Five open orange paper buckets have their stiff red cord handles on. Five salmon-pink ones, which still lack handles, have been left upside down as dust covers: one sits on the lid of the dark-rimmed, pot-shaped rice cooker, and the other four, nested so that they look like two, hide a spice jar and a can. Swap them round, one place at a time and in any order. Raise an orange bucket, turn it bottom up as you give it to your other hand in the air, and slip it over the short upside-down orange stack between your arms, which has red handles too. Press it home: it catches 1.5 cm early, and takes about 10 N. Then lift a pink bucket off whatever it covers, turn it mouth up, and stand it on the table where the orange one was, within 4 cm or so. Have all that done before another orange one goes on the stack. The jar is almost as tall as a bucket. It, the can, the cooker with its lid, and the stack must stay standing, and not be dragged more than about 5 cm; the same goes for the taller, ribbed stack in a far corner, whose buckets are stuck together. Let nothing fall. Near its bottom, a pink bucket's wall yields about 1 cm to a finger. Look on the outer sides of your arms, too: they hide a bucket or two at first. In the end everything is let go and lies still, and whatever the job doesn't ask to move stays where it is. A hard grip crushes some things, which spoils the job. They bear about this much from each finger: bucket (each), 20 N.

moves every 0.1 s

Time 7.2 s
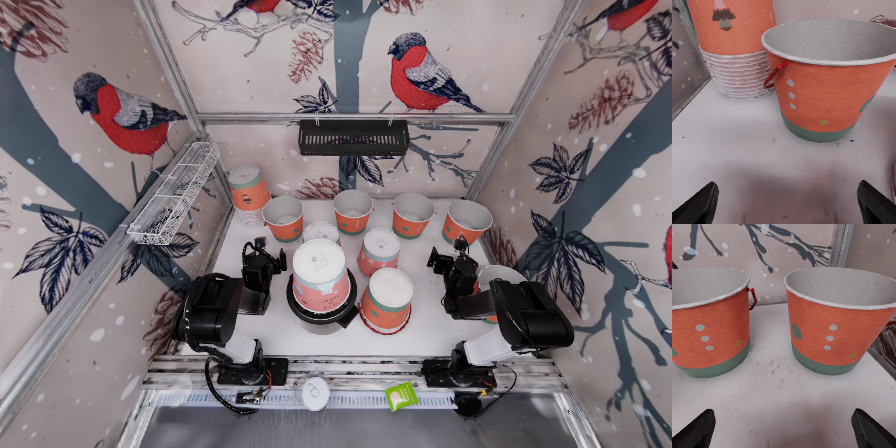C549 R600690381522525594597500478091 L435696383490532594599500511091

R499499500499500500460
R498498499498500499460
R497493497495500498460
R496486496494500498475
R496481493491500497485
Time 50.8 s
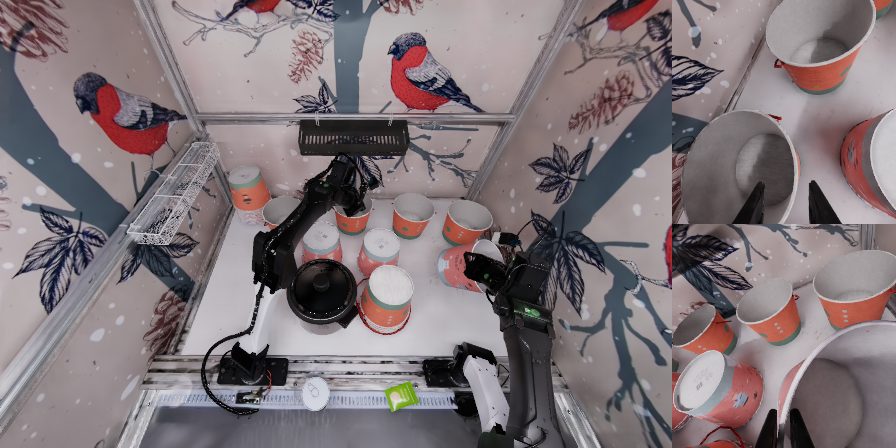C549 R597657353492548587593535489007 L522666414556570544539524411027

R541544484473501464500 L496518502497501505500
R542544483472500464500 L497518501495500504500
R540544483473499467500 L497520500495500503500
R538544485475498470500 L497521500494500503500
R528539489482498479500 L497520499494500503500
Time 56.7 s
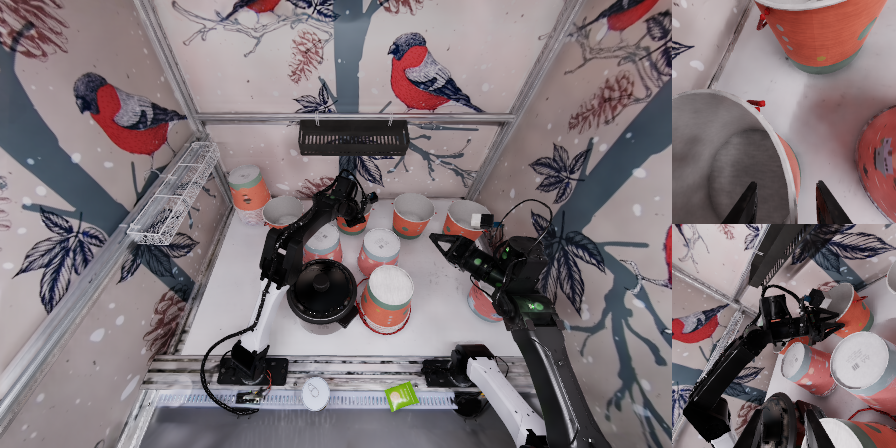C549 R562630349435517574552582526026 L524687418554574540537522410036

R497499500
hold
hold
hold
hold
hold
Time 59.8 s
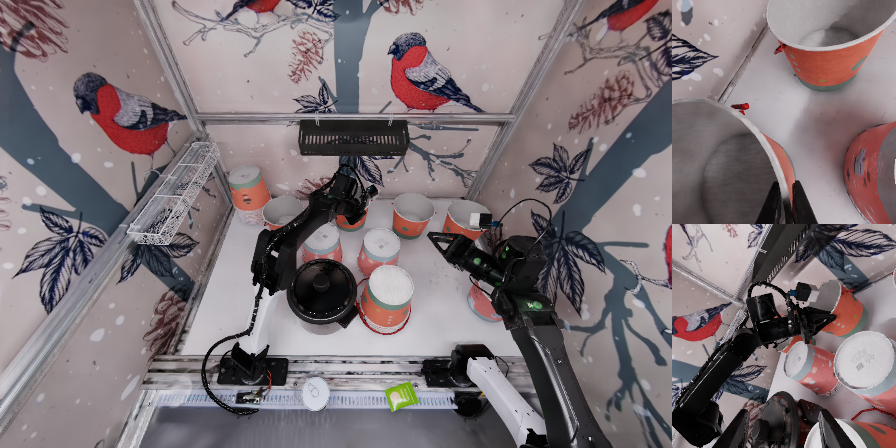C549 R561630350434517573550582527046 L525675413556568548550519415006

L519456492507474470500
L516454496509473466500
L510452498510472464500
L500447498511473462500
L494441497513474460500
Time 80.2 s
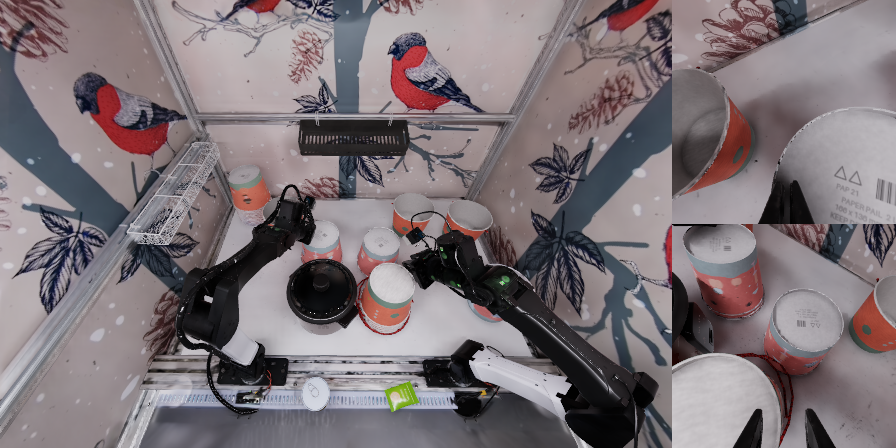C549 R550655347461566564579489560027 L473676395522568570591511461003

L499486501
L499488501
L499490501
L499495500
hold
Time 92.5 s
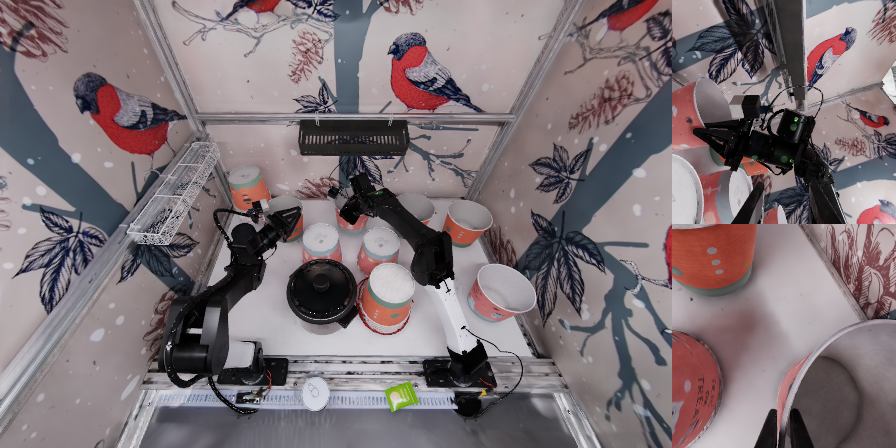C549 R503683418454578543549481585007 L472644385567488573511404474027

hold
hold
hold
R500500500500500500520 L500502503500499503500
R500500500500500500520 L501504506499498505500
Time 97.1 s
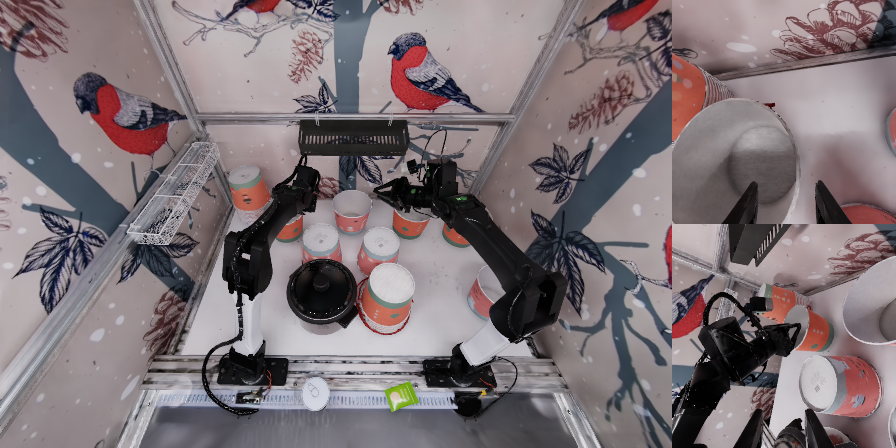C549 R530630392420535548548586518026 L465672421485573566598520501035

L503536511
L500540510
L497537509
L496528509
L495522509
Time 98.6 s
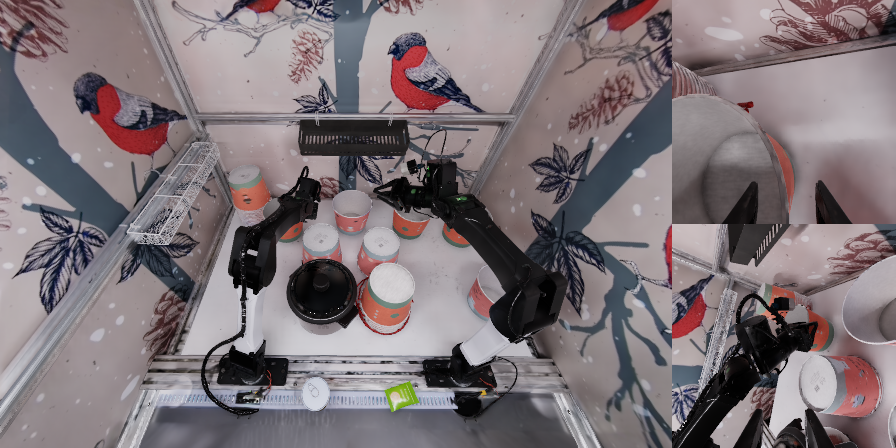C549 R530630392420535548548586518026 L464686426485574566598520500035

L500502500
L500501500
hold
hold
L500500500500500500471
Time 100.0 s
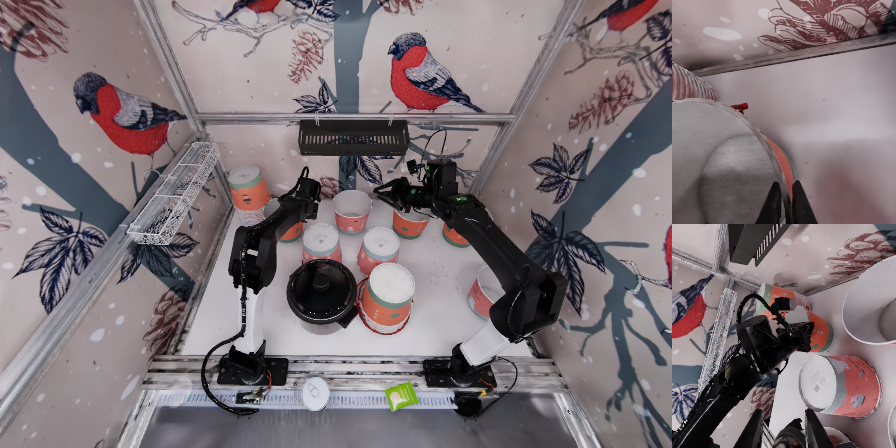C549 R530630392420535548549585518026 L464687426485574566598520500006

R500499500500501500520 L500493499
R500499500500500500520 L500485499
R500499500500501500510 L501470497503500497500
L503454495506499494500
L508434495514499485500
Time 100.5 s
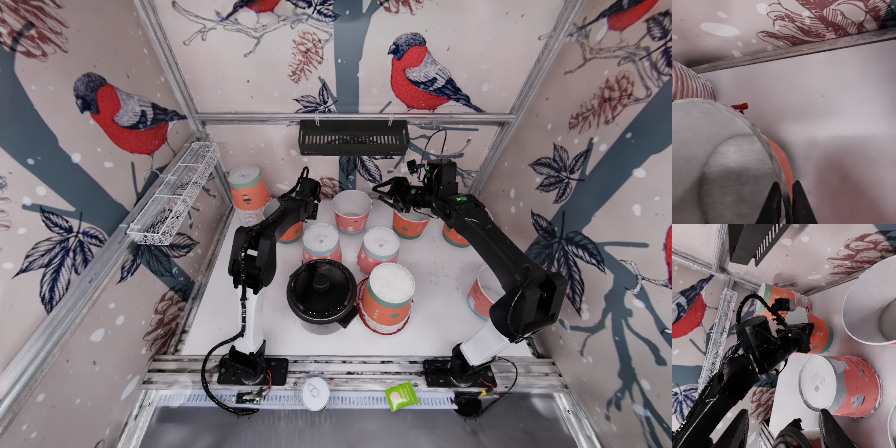C549 R530630392420535548549585518045 L465686425486575565598518499006

L511414493522498476500
L513403493529498468500
L513405495531498463500
L513413497531498461500
L514420496530499460500
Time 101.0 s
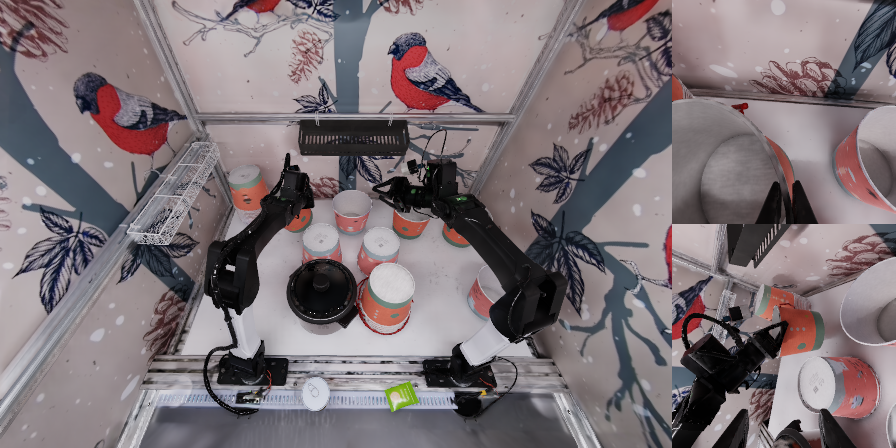C549 R530630392420536549549585518045 L468662421507557582598482504006

L516423490528501458500
L516419485528502457500
L516417476528502455500
L517417469527503454500
L517422461524504453500
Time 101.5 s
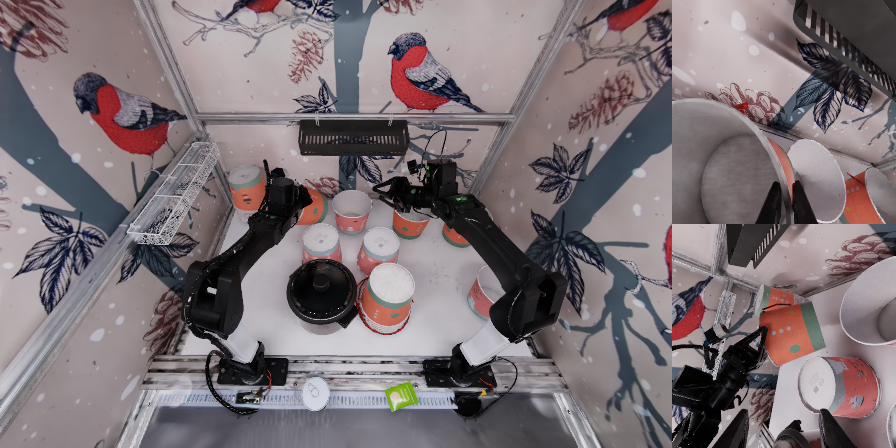C549 R530630392420536549549585517045 L472648413526529592578438498006

L518425456522506453500
L519429450521507453500
L520432446520509453500
L518434442519510452500
L514436441518511452500
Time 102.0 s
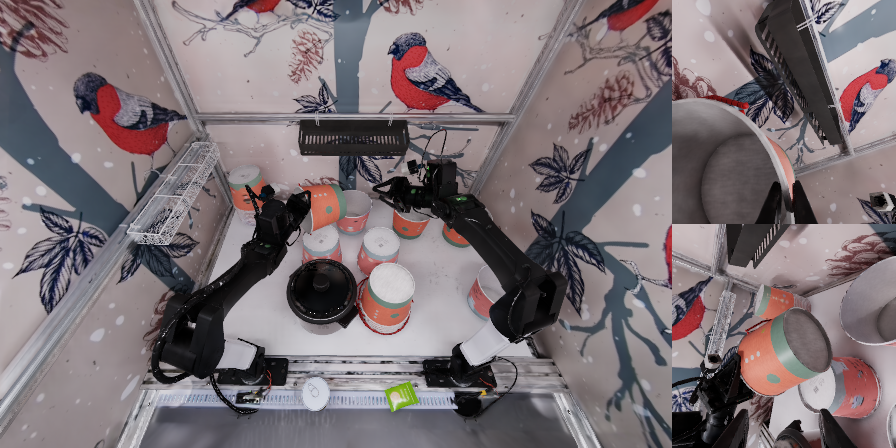C549 R530630392420536549549585517045 L479636395538500593536408485006

L510438442517511454500
L507440445516510456500
L502447456514508465500
L499455466512505472500
L496463479510503481500
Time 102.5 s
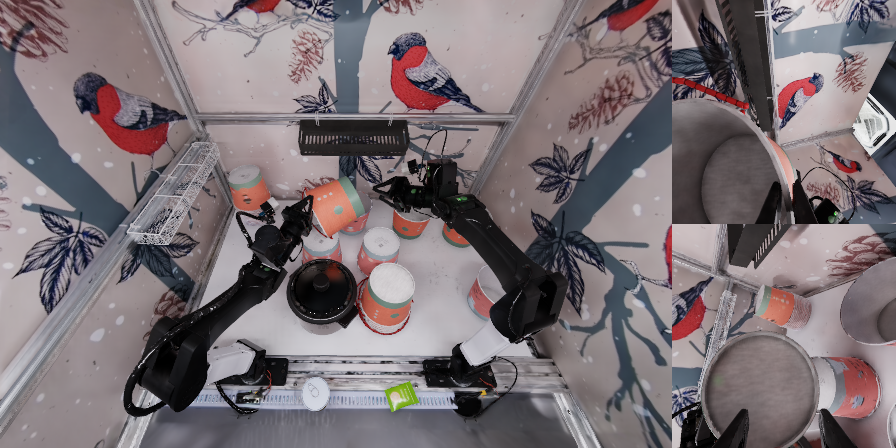C549 R530630392420535549549585518045 L483625380541475587495403475006

L496471485508501488500
L496475489507501492500
L497477489506501494500
L498479489506501495500
L498479490506501496500
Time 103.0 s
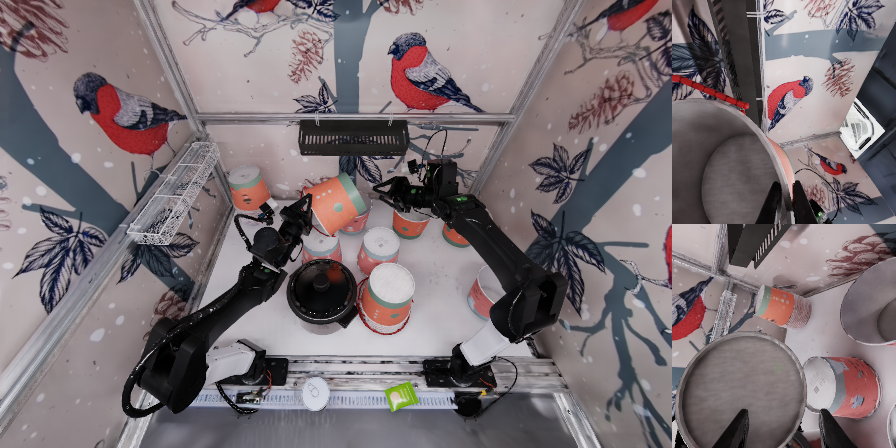C549 R530630392420535549549585518045 L483622379540470587489404473006

L498481491506501496500
L499487494504500497500
L500493497
L500497499
hold
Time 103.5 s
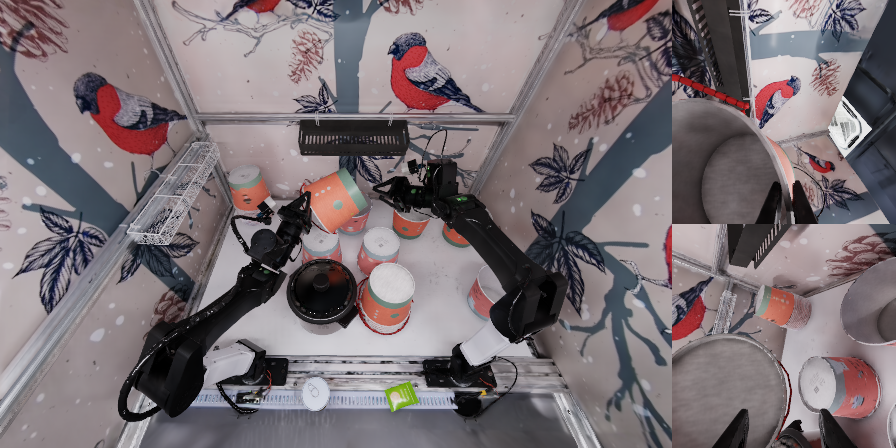C549 R530630392420535549549585518045 L482618377539465585486406469006

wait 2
R495503501
R489506501501499500500
R482510504
R474514504500498500500
R473515505
R476519508
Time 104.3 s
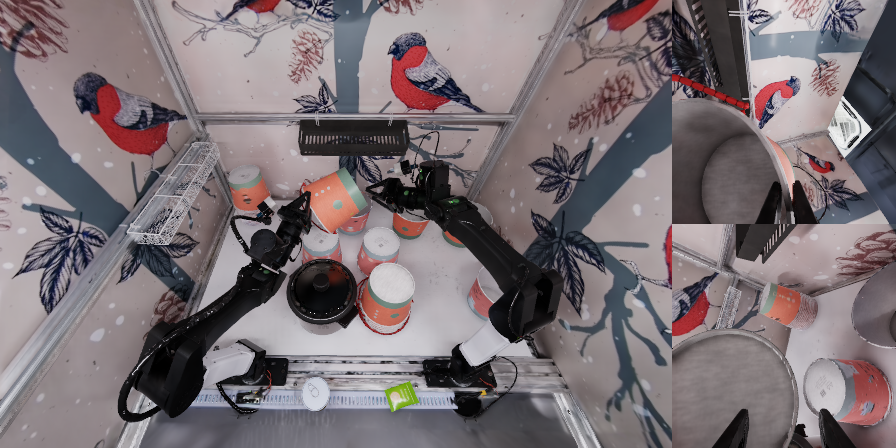C549 R524630392419533548548585521045 L482618377539465585486406469006

R480521509
R482520508497501499500
R486516507
R490514506
R493513506
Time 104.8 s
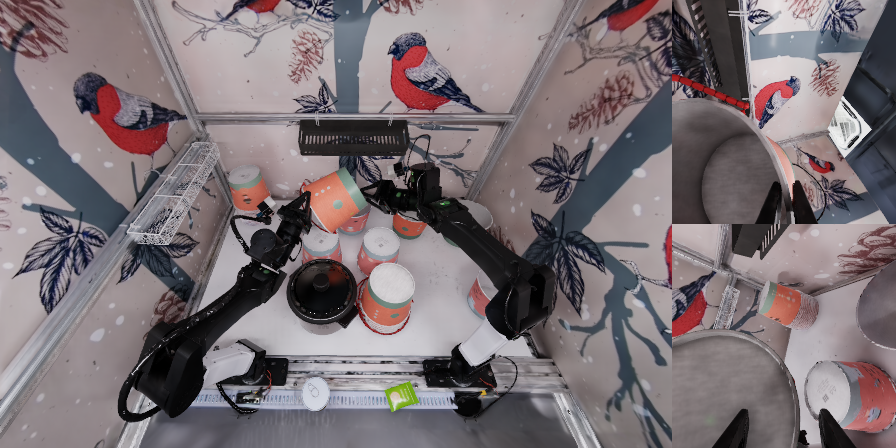C549 R520632393419533549548585521045 L482618377539465585486406469006

R494514506
R494514505497500499500
R493514505497500499500
R494513504497500499500
R496508501
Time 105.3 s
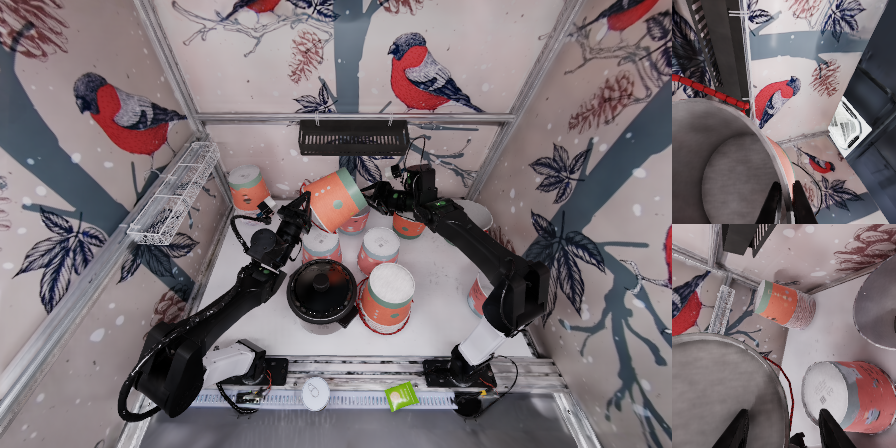C549 R519636394420535548548585519045 L482618377539466586486406469006

R499503500
hold
hold
R500499499500499500460
R500499499500499500460
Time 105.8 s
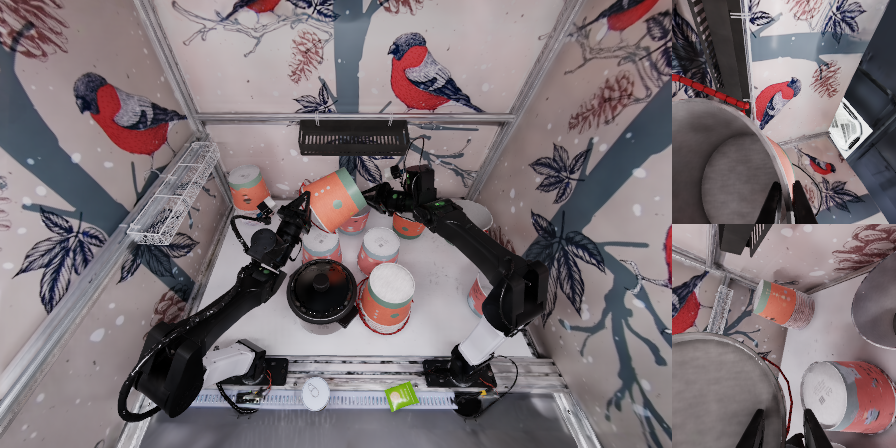C549 R519636394420535548548585519015 L482618377539466586486406469006

R500499499500499500482
hold
hold
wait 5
L500499500500500500522
L500499500500500500522
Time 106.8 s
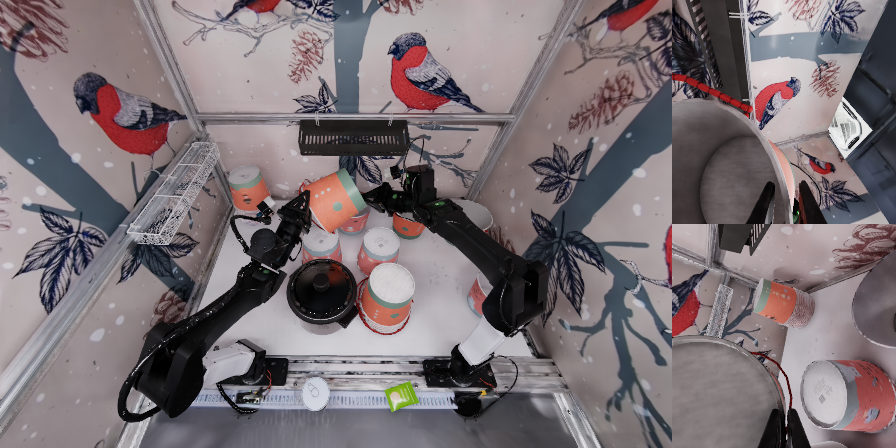C549 R519636394419535547548585519004 L482617377539465585486406468021

L500500500500500500513
R501498502 L501503501
R501498502 L501504501
R501498502 L501504501
R505495505 L495508497
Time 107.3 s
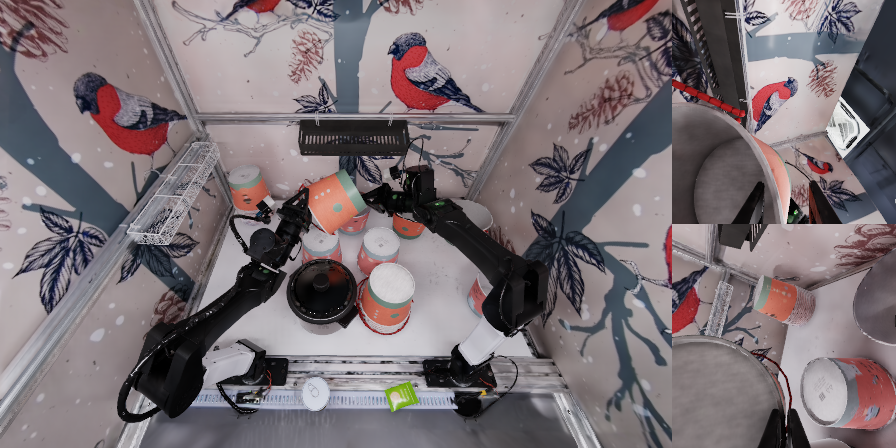C549 R518636393419535546548585519004 L482617377538464585485407468027

R508493508 L490511493
R512491509502501499500 L483523485497502501500
R514491509502501497500 L477534481494504501500
R521489496505500491500 L486551490486509500500
R525486484508499485500 L499561501478514498500
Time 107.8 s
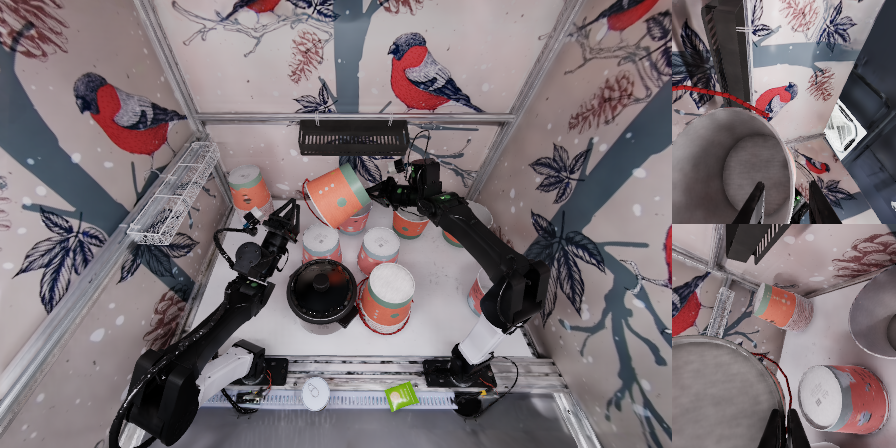C549 R522633396420537548552583522004 L473622372538466586483406470027

R531484468513498477500 L510561508477515499500
R537477455517498472500 L512556508478513499500
R542472447521498468500 L510541504484509500500
R543475445523497466500 L506528502489506500500
R543485444521496463500 L504522502493503501500
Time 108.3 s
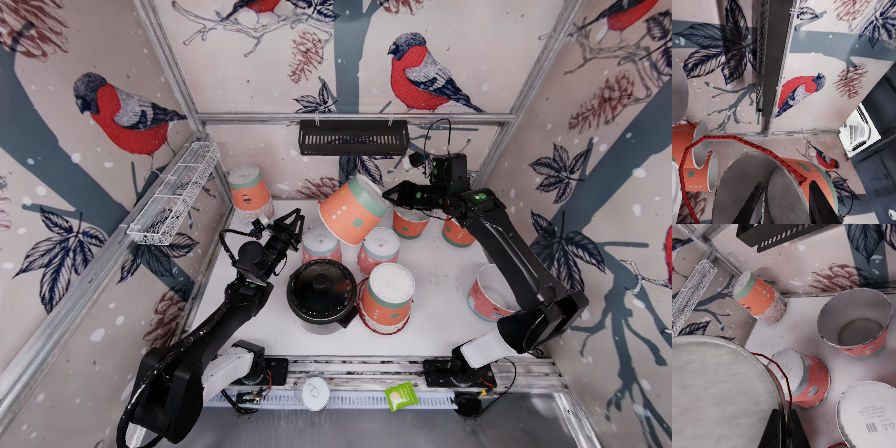C549 R534623380433549555573555540004 L475633373547478585478403488027

R541495444519495462500 L502520502494502501500
R541503444517495461500 L502520502494502502500
R543506443517495460500 L502520502494501502500
R538514442515494464500 L501517502495501502500
R535523442512493467500 L501511502497501501500
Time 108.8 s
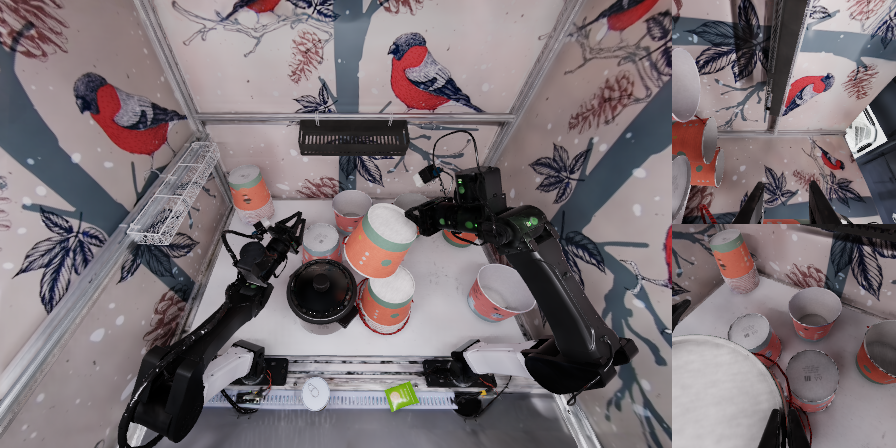C549 R545620357450560562582509557004 L476637373549483586479402492027

R527528456506496474500 L500505501
R521526471503498481500
R514520488501501488500
R510516496500502492500
R507510498500502495500
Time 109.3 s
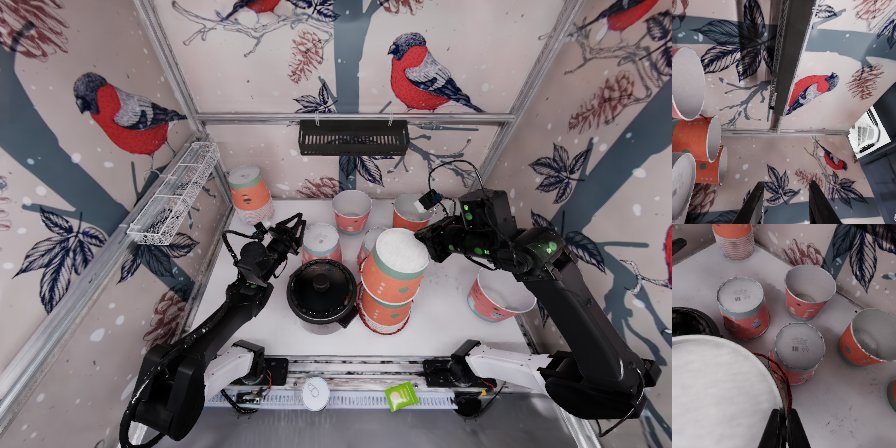C549 R550625347457565562578492562004 L476638373549484585480402494027

R506506498500502497500
R505506498499502498500
R505506497
R504505497
R503503498
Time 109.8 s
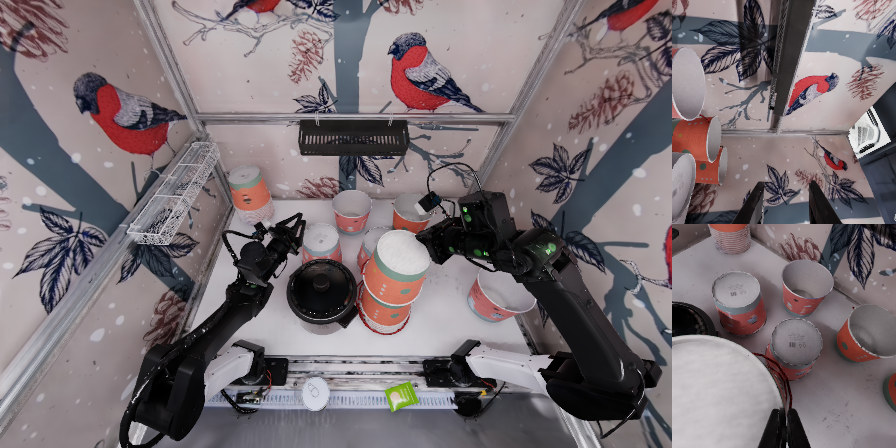C549 R551627347460567563579491561004 L476638373549484586480402494027

hold
hold
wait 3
R499505500
R499510500500500499500
R498516500
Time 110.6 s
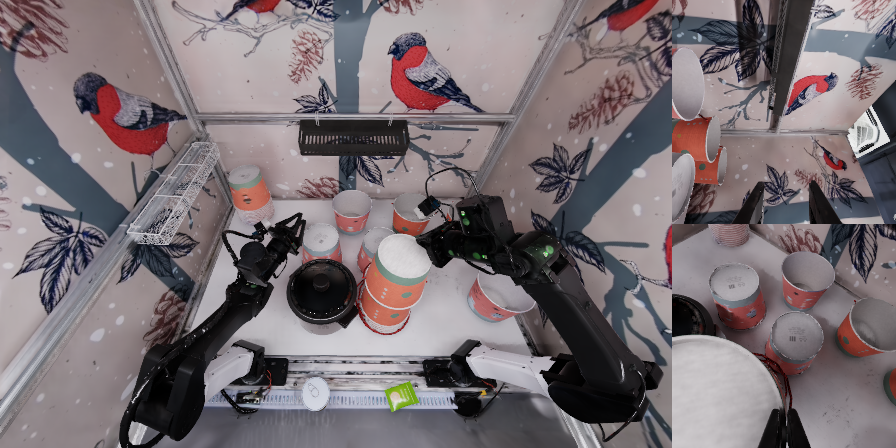C549 R551630346461569561579490561004 L476638373549484585479402493027

R496515502501500500500
R496516504
R495516506503501502500
R495522506504501503500
R495526506504500503500
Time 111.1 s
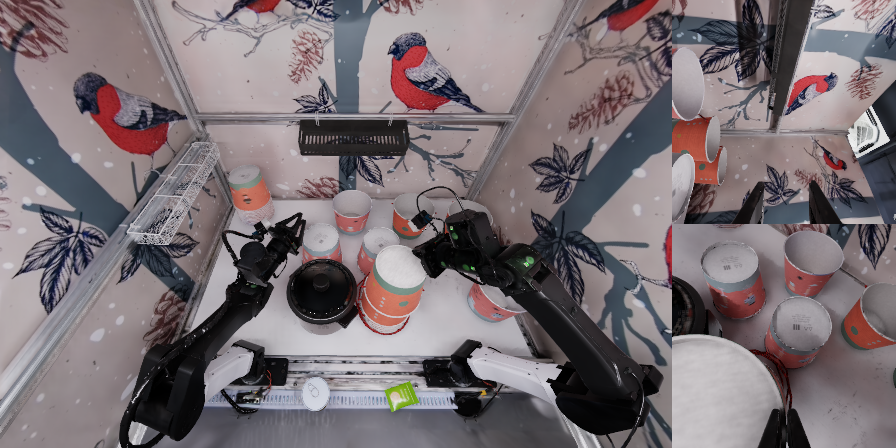C549 R551642345463571560579490561004 L476638373549484585479402493027

R496529506504500503500
R495529506504500503500
R495526507504500503500
R496524506503500503500
R496516506503500503500
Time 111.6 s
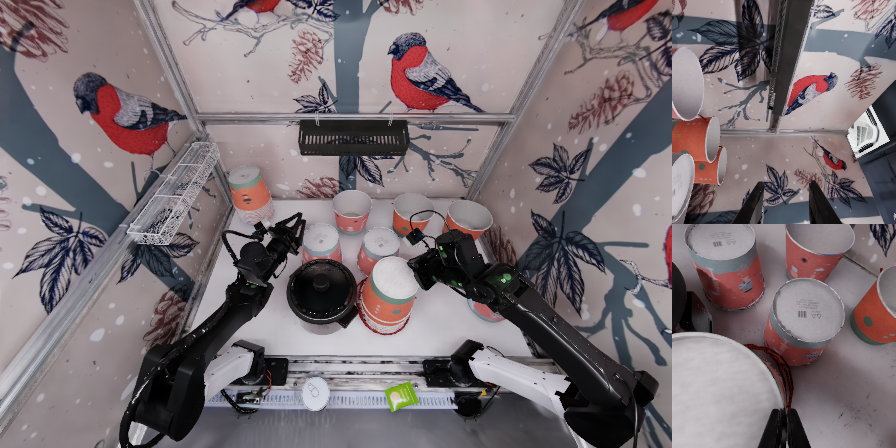C549 R551657346463570561579489560004 L476638373549484585479402493027

R497510505503500503500
R497503505503500503523
R498502504501500502523
R498500503501499501513
R498499503
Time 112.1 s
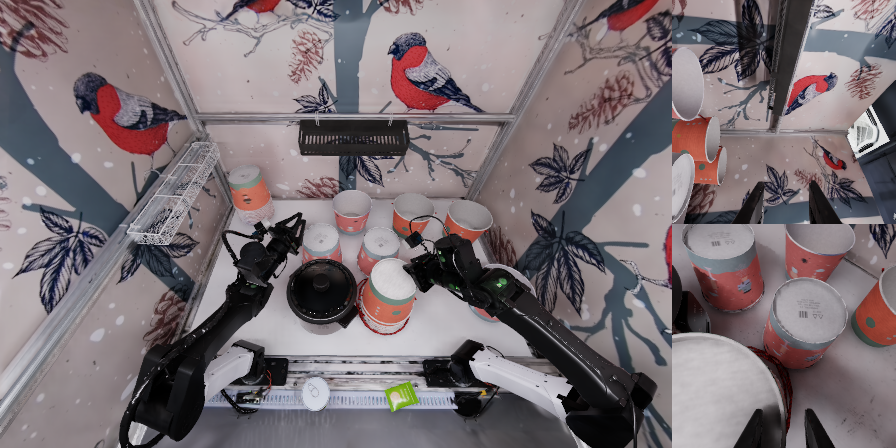C549 R551659346462568563579489560026 L476638373549484585479402493027

R497499502
R497499502
R497504502
R498510502
R499517502
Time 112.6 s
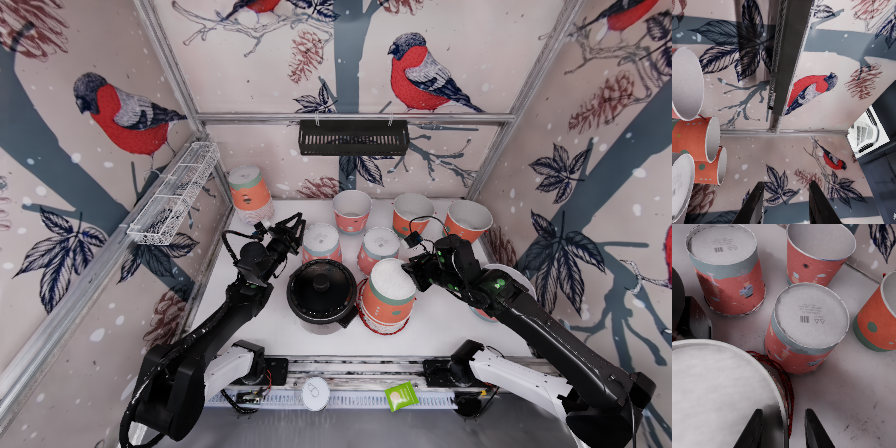C549 R550659347460566564579490560026 L476638373549484585479402493027

R501525500
R502529498497500498500
R503533497495500496500
R503527496494500495500
R504524495493500495500
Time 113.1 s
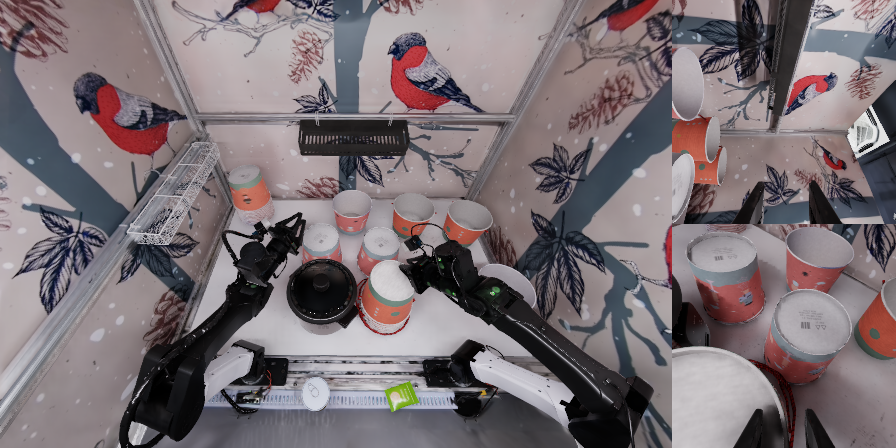C549 R549662348457561567579490560026 L476638373549484585479402493027

R505521494493500495500
R505521494493500494500
R505521494493500494500
R505521494493500494500
R506516494493500494500
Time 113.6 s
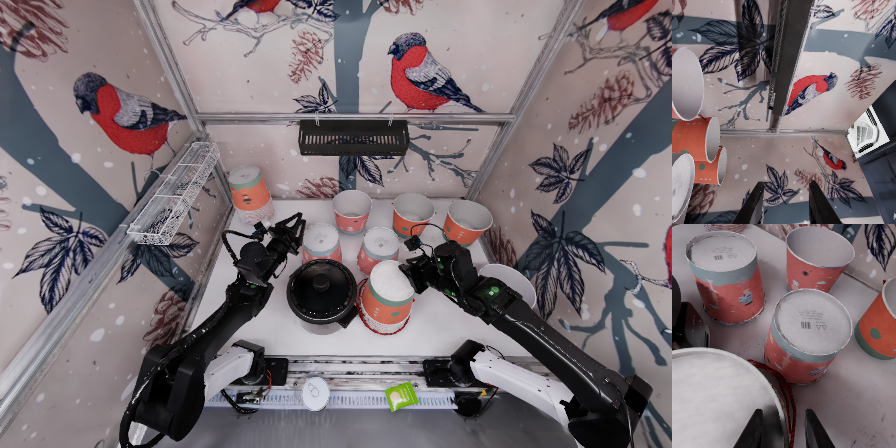C549 R549662348457561567579490560026 L476638373549484585479402493027

R506509493493500495500
R505495493494500495500
R505482493495500495500
R505471493496500496500
R505460496
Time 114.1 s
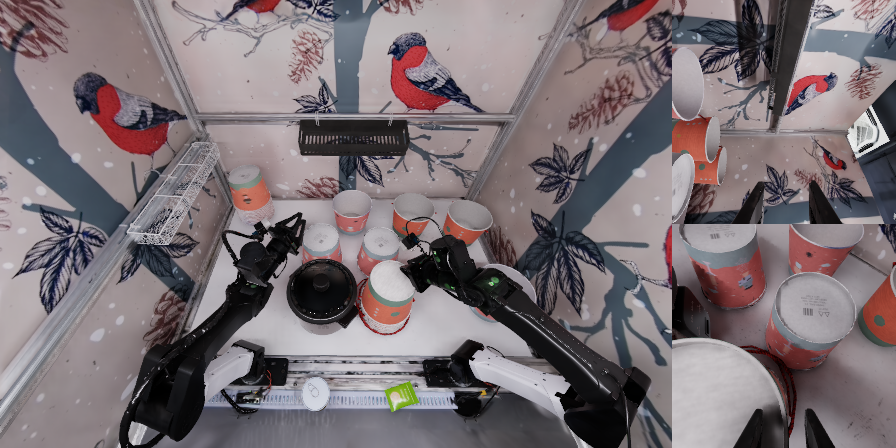C549 R550662347462570560579490561026 L476638373549484585479402493027

R503458498
R501459500505500503500
R500470501505500503500
R499476502505500503500
R499477504506501504500
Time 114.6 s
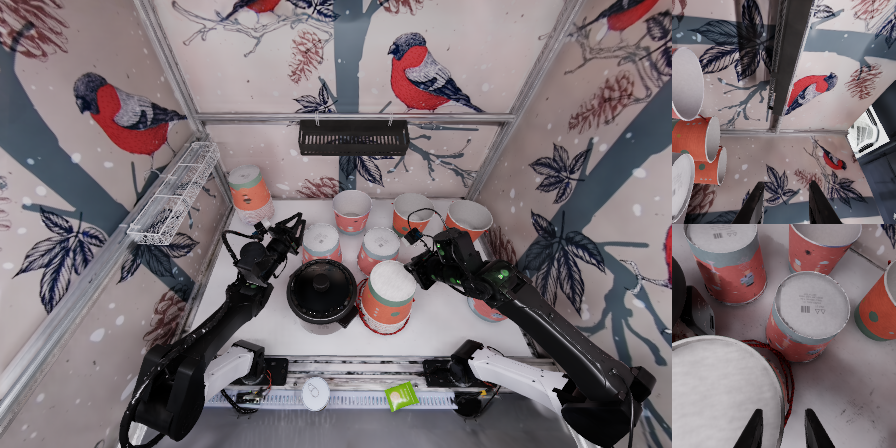C549 R551657345464573558578491561026 L476638373549484585479402493027

R498475505507501505500
R497474506508501505500
R497473507508501505500
R497476506508500505500
R497483504506500504500
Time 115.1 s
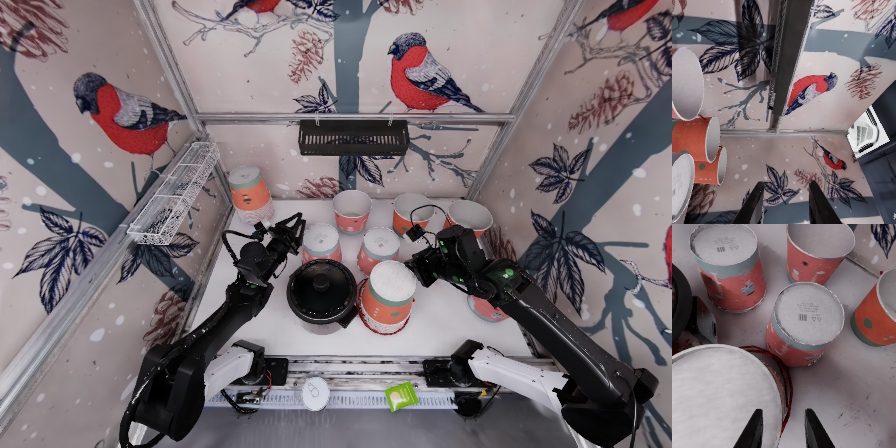C549 R551653346462570560579490561026 L476638373549484585479402493027

R498490503504500503500
R499494502
R499496502
R500497501
hold
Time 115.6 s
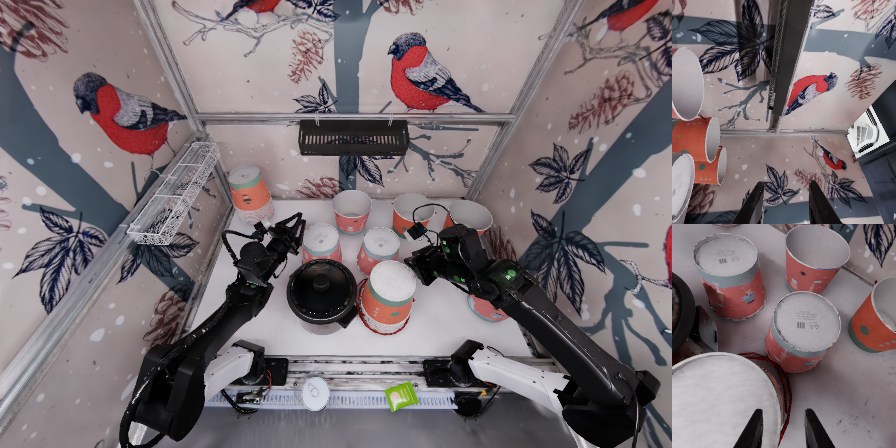C549 R550651347461568562579490561026 L476638373549484585479402493027

hold
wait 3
R500503506500501499500
R500505512500503499500
R500512531500506499500
R500519547499510499500
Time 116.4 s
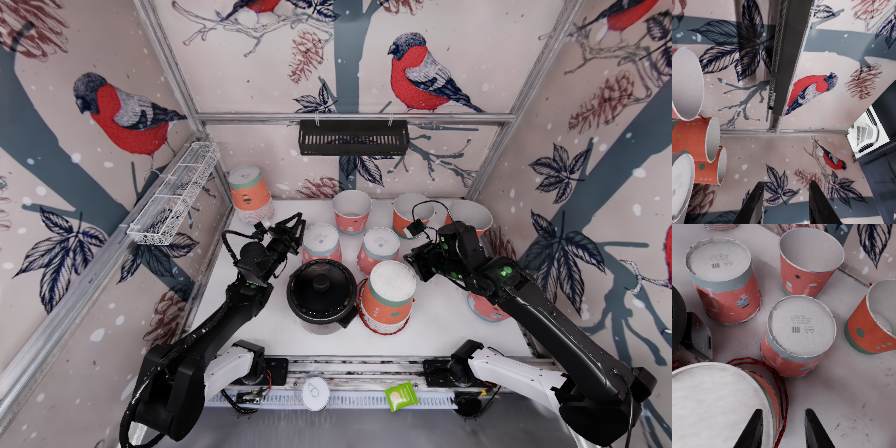C549 R551651352463567564581490557026 L476638373549484585479402493027

R501525563500513499500
R500528571501513500500
R501526569503513501500
R502523566504513502500
R501514549504510502500
